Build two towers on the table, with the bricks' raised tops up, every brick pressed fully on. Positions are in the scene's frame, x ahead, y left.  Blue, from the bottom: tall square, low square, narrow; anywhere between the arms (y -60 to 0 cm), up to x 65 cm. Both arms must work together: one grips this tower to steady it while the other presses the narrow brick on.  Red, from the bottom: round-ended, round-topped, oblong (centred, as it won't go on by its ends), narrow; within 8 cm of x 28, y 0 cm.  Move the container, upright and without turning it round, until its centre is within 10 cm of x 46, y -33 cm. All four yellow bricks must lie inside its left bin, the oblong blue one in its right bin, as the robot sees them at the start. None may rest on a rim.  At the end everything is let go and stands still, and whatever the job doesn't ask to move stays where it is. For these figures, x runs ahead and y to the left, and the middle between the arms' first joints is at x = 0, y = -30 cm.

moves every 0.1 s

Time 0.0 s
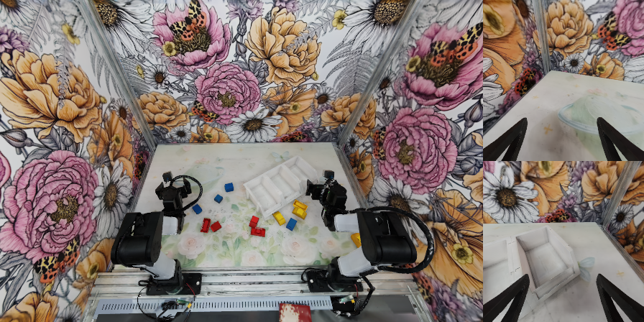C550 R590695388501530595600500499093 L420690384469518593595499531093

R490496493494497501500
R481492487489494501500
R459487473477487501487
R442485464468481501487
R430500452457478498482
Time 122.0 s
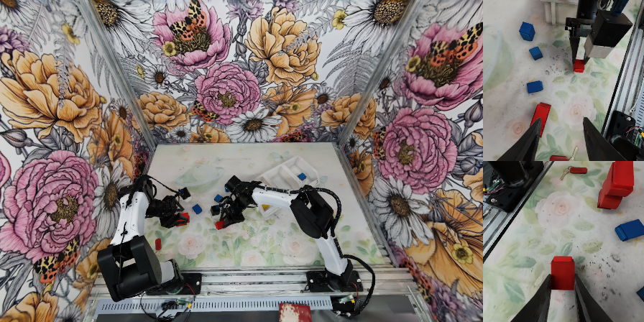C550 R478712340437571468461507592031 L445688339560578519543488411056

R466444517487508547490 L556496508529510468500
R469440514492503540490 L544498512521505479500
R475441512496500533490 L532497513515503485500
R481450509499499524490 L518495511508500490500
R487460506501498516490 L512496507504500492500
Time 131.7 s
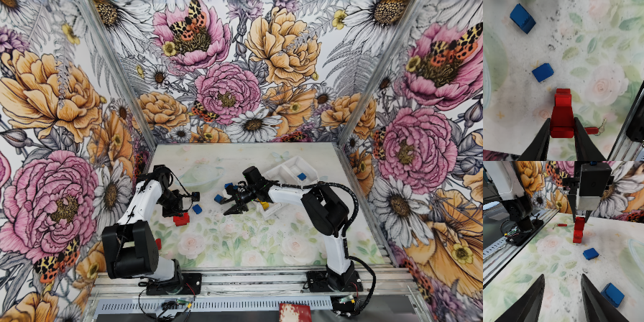C550 R479694349413535466465502594050 L436696347521598505521501402031

hold
hold
hold
L501500500
L502500500
hold
hold
L502499501
L502499500
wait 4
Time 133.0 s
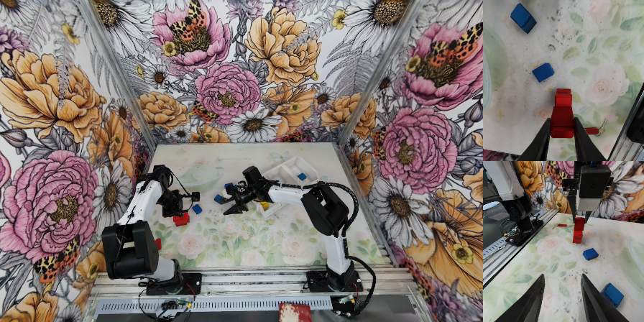C550 R478694349413535466465502594050 L436697347520598506521501402031

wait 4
L500506500497500500490
L500512499494500499490
L500514498493500499490
L500516498492500499490
L500514498493500499490
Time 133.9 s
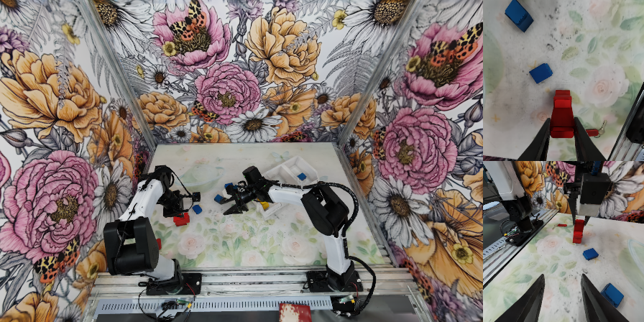C550 R478694349413535466465502594050 L436698347521598503521499402031

L500512498494500499490
L500513497493500499490
L500514497492500499490
L500514497493500499490
L501514496493500499490
L500509497496500499490
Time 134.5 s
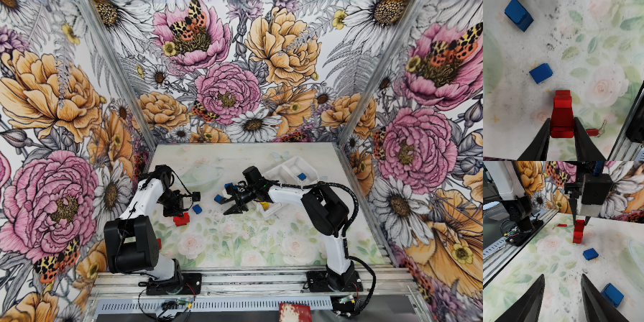C550 R478694349413535466465502594050 L436698347521598502521498402031

L500504498498500500490
L500502498500500500490
L500499498501500500490
L500499498
hold
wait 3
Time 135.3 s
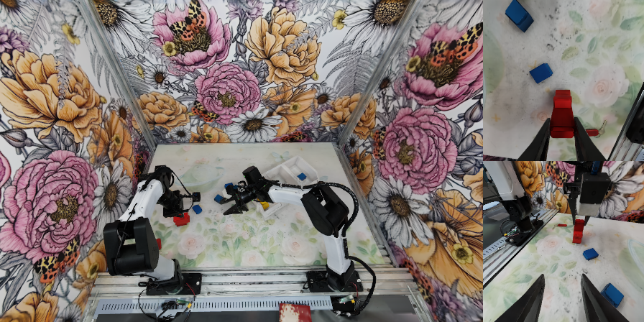C550 R478694349413535466465502594050 L436698347521598503521499402031

L500500499500500500522
L500500499500500500522
L500488499500500500516
L500476500
L501449502
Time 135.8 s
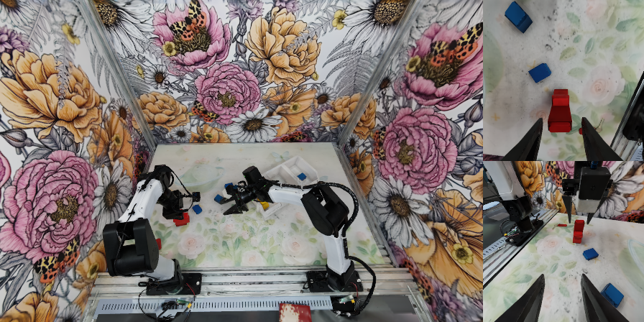C550 R478694349413535466465502594050 L436697346521598502521498402052

L503428505
L523452520
L543489529496499500500
L557526538491497500500
L558539550492494501500
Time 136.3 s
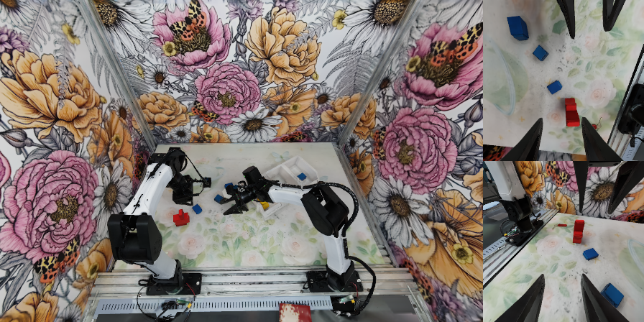C550 R478694349413535466465502594050 L447683355521598503516499401052

L555535562499492501500
L555530569504491501500
L556530570506491501500
L557532569505492501500
L552531562504493500500
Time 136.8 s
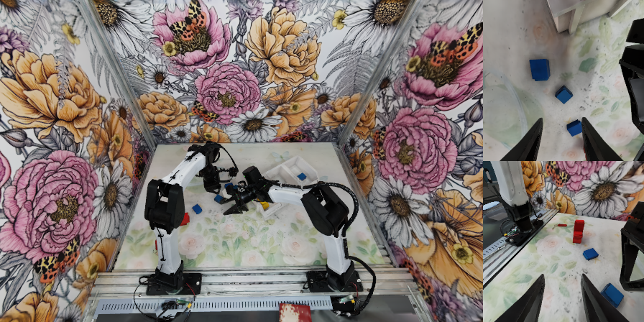C550 R478694349413535466465502594050 L473698379520598501521497402052

L547529556503494500500
L535523543503494500500
L526518533502495501500
L514512519501496501500
L506508512
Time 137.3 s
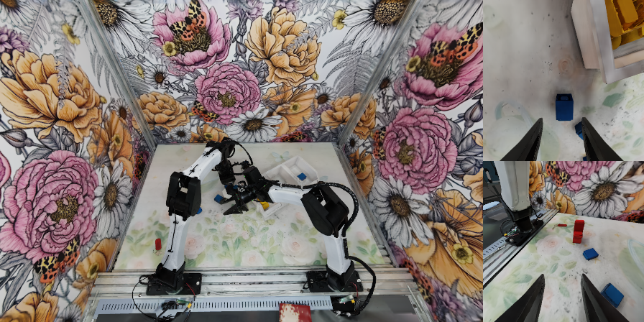C550 R478694349413535466465502594050 L486705392521598505525499403052

L501507506
L500507506
L500507506
L500507506
L500507505
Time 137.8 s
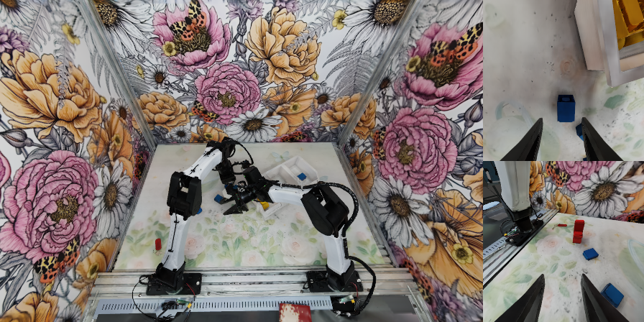C550 R478694349413535466465502594050 L486705393521598505526499403052

L500506503
L500503502
hold
L501498501
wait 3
L506502497
L513506495
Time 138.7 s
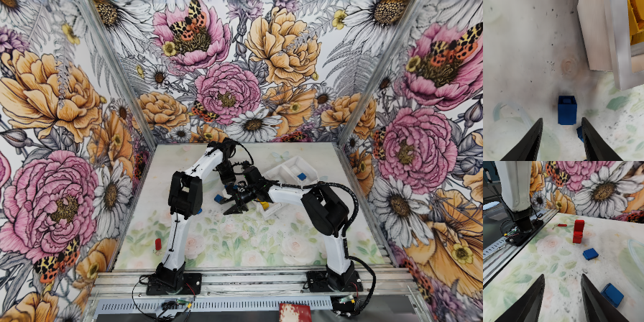C550 R478694349413535466465502594050 L486707394519598505527499404052

L512516495
L507526495
L500530496
L498527499
L498520502
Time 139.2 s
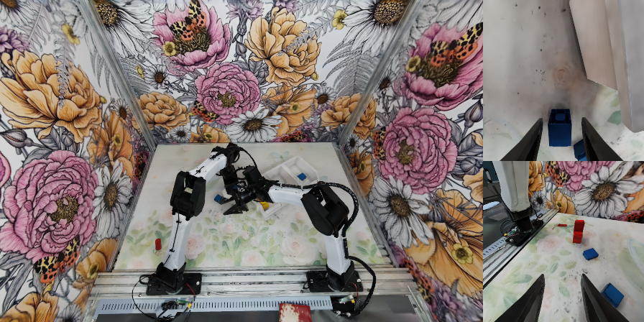C550 R478694349413535466465502594050 L490713392519598504525499403052

L498517502
L497514499
L497512498
L496510497
L496510497
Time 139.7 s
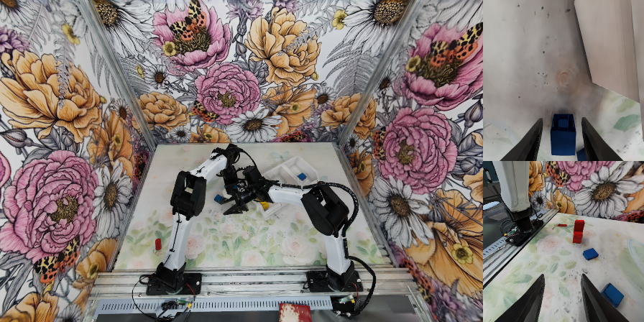C550 R478694349413535466465502594050 L490715393520598506526501403052

L496510496
L496509496
L496508496498500501469
L497505498498500501469
L498502499499500500483
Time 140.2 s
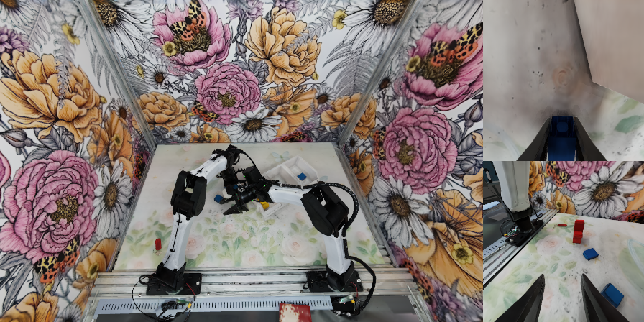C550 R478694349413535466465502594050 L490717392520598505526500403031

L498502500499500500491
L498502500499500500491
L498502500499500500491
R507491499497505496500 L498491500
R513481499494511492500 L498480500
R529464498487525484500 L499458495501496499490
R544446496483537479500 L500436489503493497490
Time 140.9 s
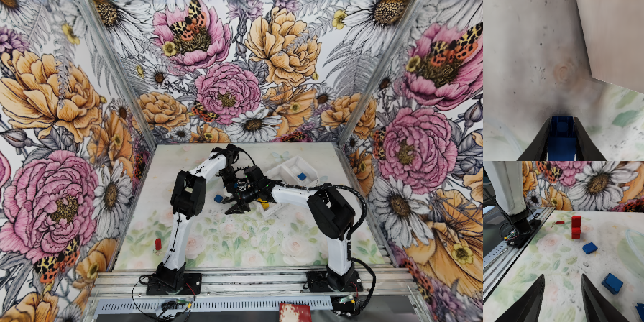C550 R482690348413542474477511597050 L488715392519598502528497404031

R554446497479548479500 L501423470505481491490
R558459500476555480500 L502410455509471485490
R561486501471560484500 L514414446506458478490
R562505504469564488500 L531426452502450473490
R563510504471566496500 L549447464493445470490
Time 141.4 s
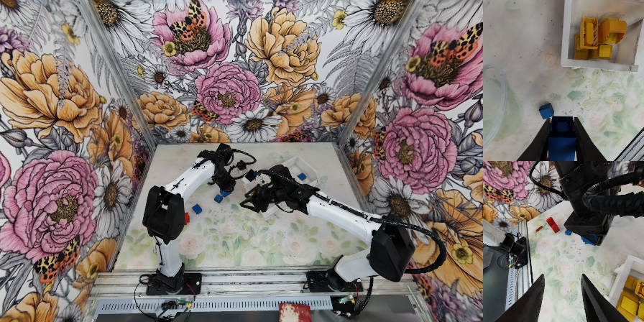C550 R503674347419557517542534584050 L488691373529595514564492424031

R562503505475567503500 L555465469484442469490
R562497507480568512505 L557473474476441470490
R562494509484569519505 L558472475472441471490
R563500509487568525500 L566471485468441474490
R563503510491567529500 L572474492464441478490
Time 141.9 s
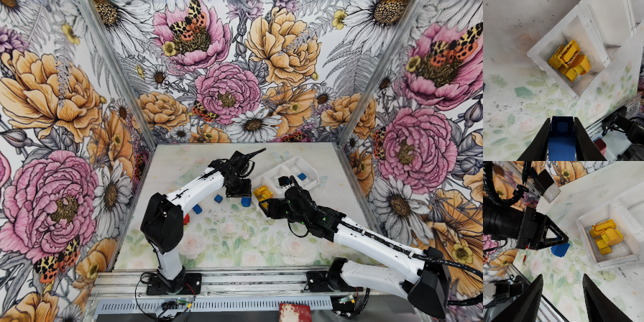C550 R524675345442558558579556524055 L509688362544589511590457490031

R556507516495561531500 L573481508465448484490
R549508522500556532500 L568491516465455491490
R531506529503540525500 L549495512471466496490
R516501530505526518500 L534494505478475498490
R506492523506515512500 L516489495486485499490
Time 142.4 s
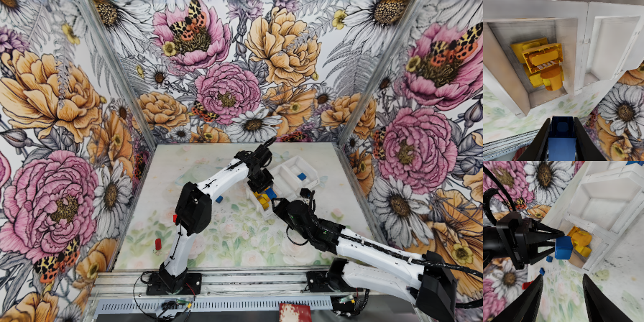C550 R535682351464550579566573483055 L530690370547588502578457546031

R504490515506509508500 L508484492493492498490
R505490507505506506500 L506484491497496498490
R505492505504505504500 L506485492499499497490
R506494504504505503500 L507484493500500497490
R506495504503504503500 L508484494501501497490
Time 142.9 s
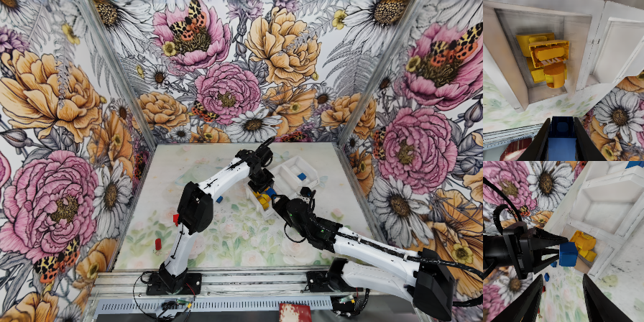C550 R535680353465547581562577482055 L530690369546589499575461553031

R506496503503503502500 L507484495502501497490
R505498501502502501500 L505487498502501497490
R503498500 L502491499
L500491501
L500491501
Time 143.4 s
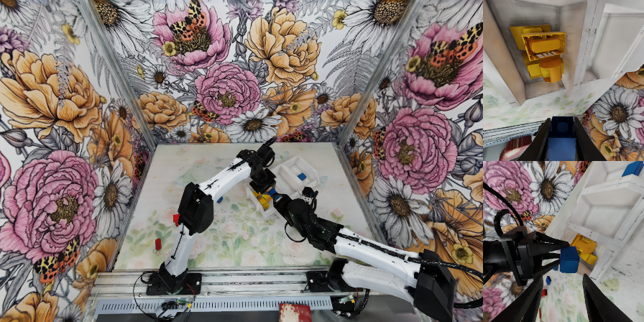C550 R536679354467544583560578482055 L532688367547588499575460553031

L500491501
L500492501
L500494501
L500497501
hold
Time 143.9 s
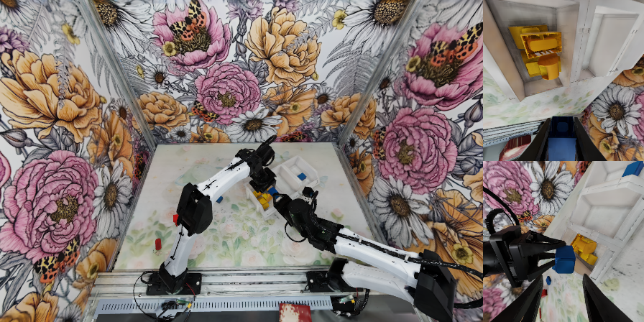C550 R536679354467544583559578483055 L532686367549587500575458552031

hold
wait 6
R501504505501501502500
R502507511502502504500
R498508517502502504500
R493507521501500503500
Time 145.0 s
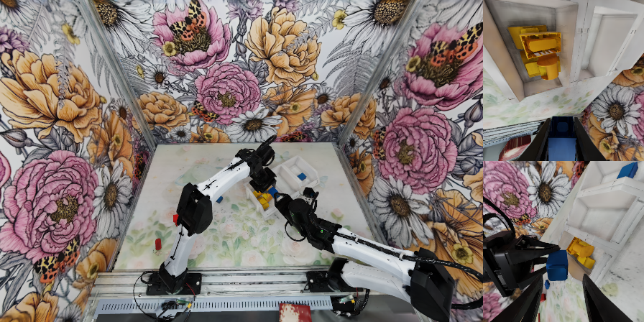C550 R538682357469543584558579481055 L532685368549587500575458552031

R488503520502499503500
R488500517502498503500
R490496512503498503500
R492494508502498502500
R493492505502498502500
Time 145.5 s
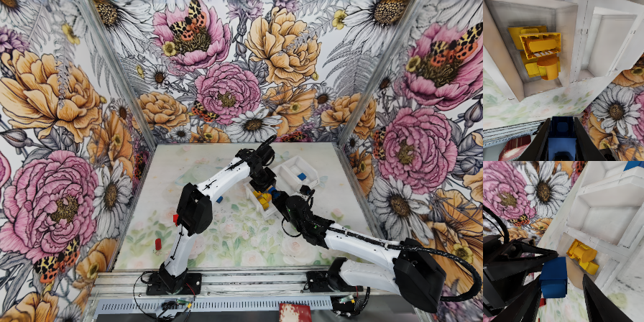C550 R536685361468543584557580481055 L532685368549587501575458552031

R494493504
R495494504
R495493505
R495494504
R496494503
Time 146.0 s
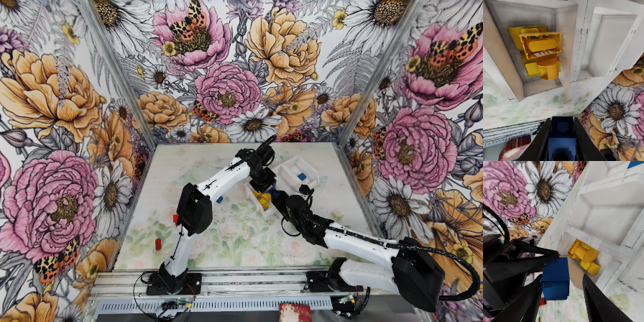C550 R536685362467543584557580481055 L532685368549587500574458552031

R497494502502500501466
R498496501501500500466
R499498501500500500482
R501500500500501499491
R501501500500501499491
R501500500500501499491
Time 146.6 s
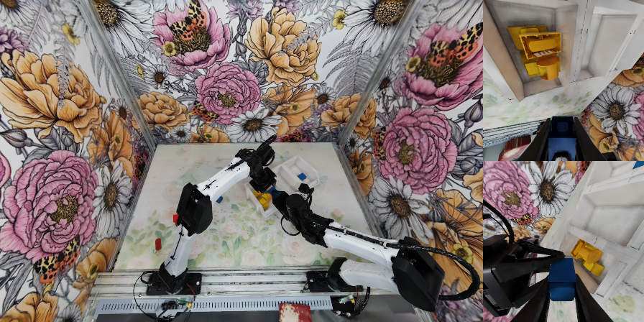C550 R535683362466541585556581483031 L532685368549587500574458552031

R502500501 L499501500500500500520
R502500501 L499501500500500500520
R506496491 L494491500500500500515
R509493481 L488481499
R527503479489502489490 L484473499
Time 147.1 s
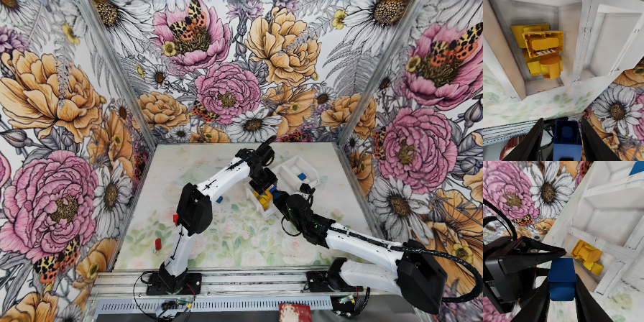C550 R536680360467541585557580483031 L531685367548588499575460552050

R545515480479504479490 L482466501
R559536488464506471490 L485470502
R566552489454506468490 L489477500
R567564485444504472490 L494485498
R565569477438502478490 L496488499
